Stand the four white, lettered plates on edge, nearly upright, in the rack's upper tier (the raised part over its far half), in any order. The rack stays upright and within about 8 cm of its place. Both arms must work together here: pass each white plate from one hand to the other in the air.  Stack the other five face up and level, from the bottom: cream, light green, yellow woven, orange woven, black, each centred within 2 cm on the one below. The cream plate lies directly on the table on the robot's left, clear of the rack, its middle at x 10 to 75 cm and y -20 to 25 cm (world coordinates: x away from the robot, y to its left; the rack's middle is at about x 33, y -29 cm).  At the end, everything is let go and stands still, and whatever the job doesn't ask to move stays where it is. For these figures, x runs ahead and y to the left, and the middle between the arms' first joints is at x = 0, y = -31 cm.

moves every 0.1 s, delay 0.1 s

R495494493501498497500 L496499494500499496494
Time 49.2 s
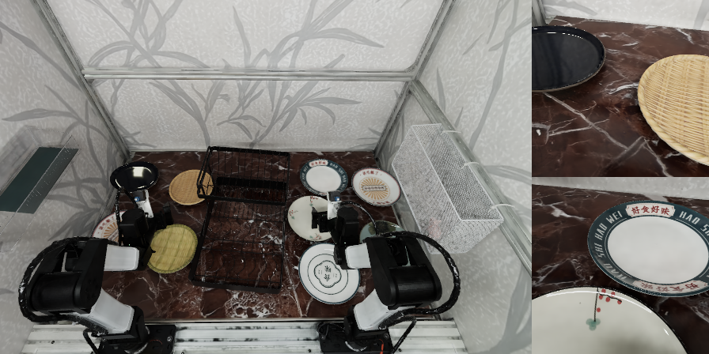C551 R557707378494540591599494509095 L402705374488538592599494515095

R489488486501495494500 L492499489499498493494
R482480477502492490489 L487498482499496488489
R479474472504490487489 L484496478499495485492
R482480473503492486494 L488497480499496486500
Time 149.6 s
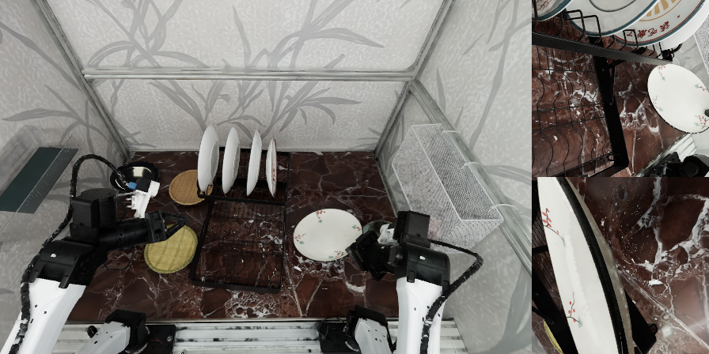C551 R553670320465582546554557438005 L450650328574545549562427473031

R458487482500486509495 L504531477477498495500
R458491488503490511495 L504530478477498495500
R459497494504493512495 L504530478476498494500
R460500499506494513495 L503531479476498495500
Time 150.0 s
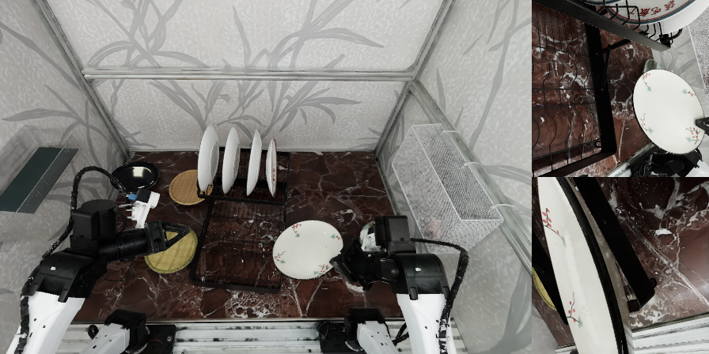C551 R540670311454582534563557447005 L451653322577544546558421480031

R458499506509496515495 L504532479476498495500
R456495513513498517495 L504531478476498494500
R455491517515499519495 L505530479477498495500
R451486520517500521495 L505529481477498494500
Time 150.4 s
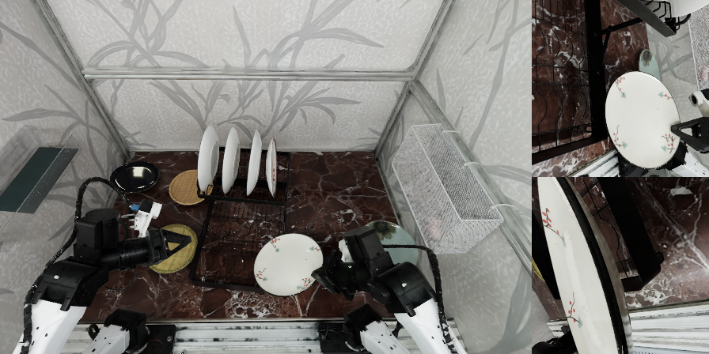C551 R529677305445580526565560454005 L452657317579544542552415490031

R452481524519502523495 L505527482478499495500
R453477525520503523495 L505526485480498495500
R461470525518504522495 L504522487482499497500
R465465525518504522495 L504520489483499497500
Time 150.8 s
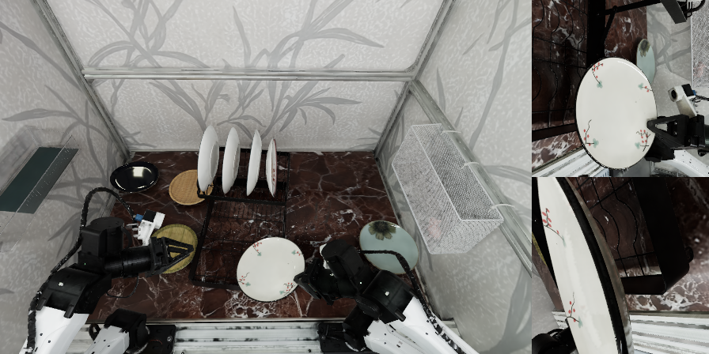C551 R519684305438574528562567460005 L454662313582543538547412499031

R467463523518504522495 L503519491484499498500
R468465520517503520495 L503520491485499498500
R471465517515502519495 L503519490485499499500
R474462517514502519495 L503518491486499499500
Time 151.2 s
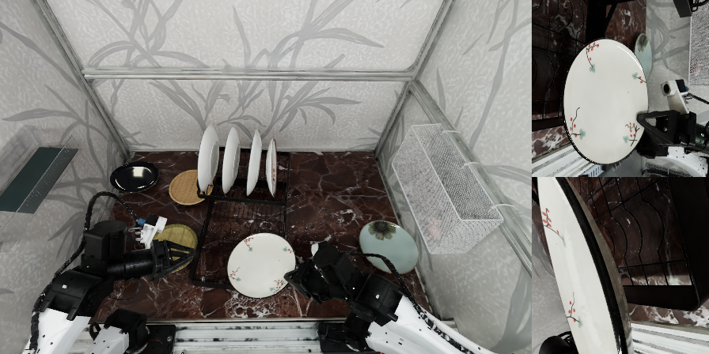C551 R513685307434567533557574464005 L455663312583543536544410504031

R475462518514502519495 L502517492487499499500
R476463516514502518495 L502518493487499500500
R476464514514501518495 L502518492487499500500
R477463513513501518495 L502517493487499500500
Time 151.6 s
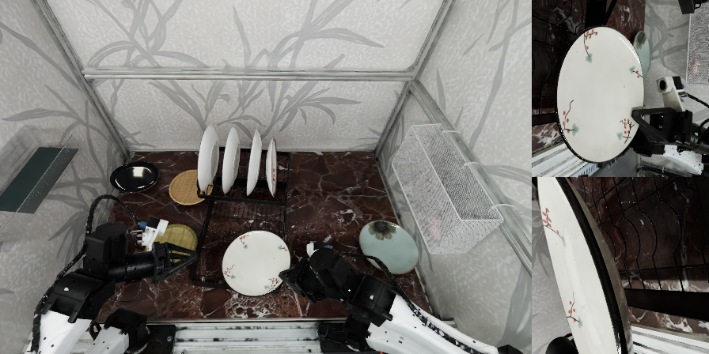C551 R509686309431564535554577467005 L456664311584541535542410506031

R480461513512502517495 L500516493487499501500
R482460514511502517495 L500515495488499501500
R484460513511502516495 L500515495489499501500
R485461512511502516495 L500515495489499502500
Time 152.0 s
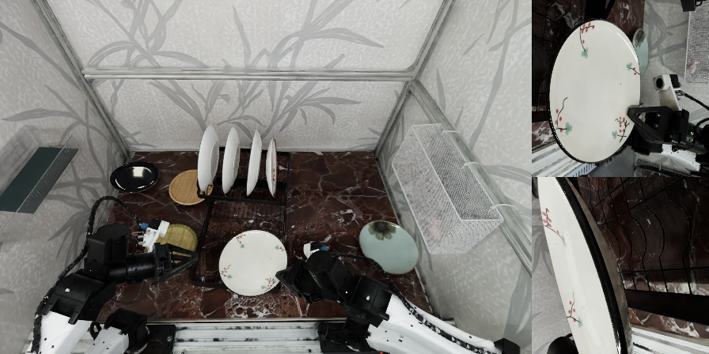C551 R508686309430562536553579468005 L456665311585541534541409507031

R486462512510502515495 L499515495489499502500
R486462511510501515495 L499514495490499502500
R487465510509501514495 L499513496491499502500
R488468509508501512495 L499510497493500502500
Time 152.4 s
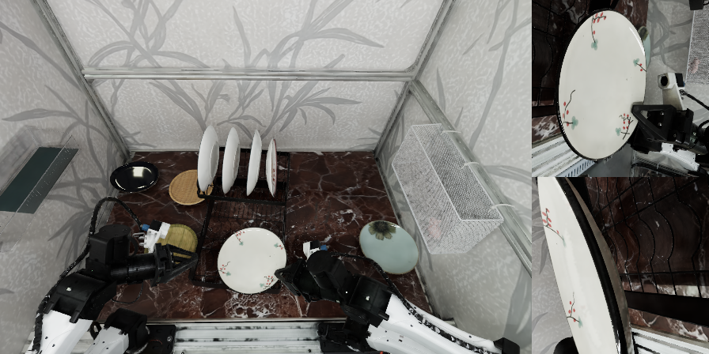C551 R507685310429559538550581470005 L456666310585543532541410512031

R490472507507501510495 L499506498496500501500
R492476506506500508495 L499502499
R494480504505499507495
R495483503503499505495
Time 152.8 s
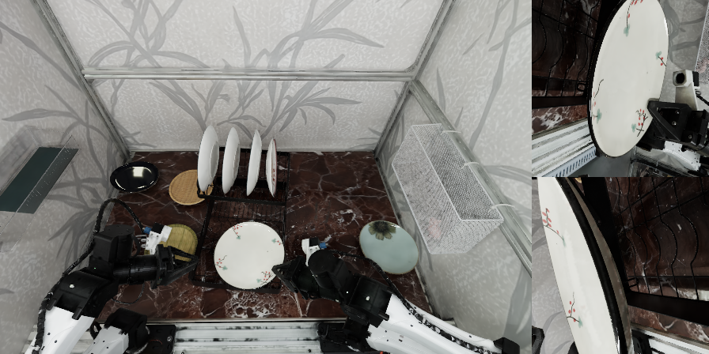C551 R505681312426553541546585472005 L456669309584546529542411518031

R497487501502499504495 L500498501
R498492500 L500498500
R499499499 L500498500
R500503499 L500498500
